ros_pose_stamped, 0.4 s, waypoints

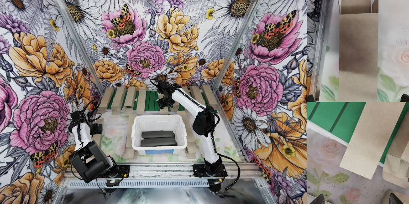R 408 -42 166, 34 8 -94, 45 -89 9, 68. L 231 468 117, 39 18 -90, 17 -98 -12, 94. Camera -176 30 853, 67 2 -74, 0 -100 -3
right_pose: {position: {x: 0.4083, y: -0.0416, z: 0.1661}, orientation: {x: 0.956, y: 0.234, z: 0.176, w: 0.002}}
right_gripper: {position: 0.0683}
left_pose: {position: {x: 0.2305, y: 0.4678, z: 0.1167}, orientation: {x: -0.973, y: -0.069, z: -0.205, w: 0.078}}
left_gripper: {position: 0.0944}

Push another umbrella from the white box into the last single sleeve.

right_pose: {position: {x: 0.2740, y: -0.0453, z: 0.2107}, orientation: {x: 0.836, y: 0.526, z: 0.135, w: -0.069}}
right_gripper: {position: 0.0658}
left_pose: {position: {x: 0.2304, y: 0.4680, z: 0.1166}, orientation: {x: -0.973, y: -0.069, z: -0.204, w: 0.078}}
left_gripper: {position: 0.0950}
